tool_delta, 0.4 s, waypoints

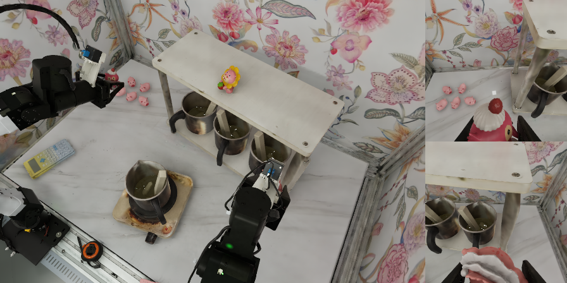R 129 564 255, 47 40 79, 86 -2 -50, 55. L -279 565 570, 52 42 74, 82 1 -58, 41. Camera 880, 0 84 55, 100 0 0

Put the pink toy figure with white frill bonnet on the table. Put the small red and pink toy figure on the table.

R370530569495501504462 L370421556513503492459
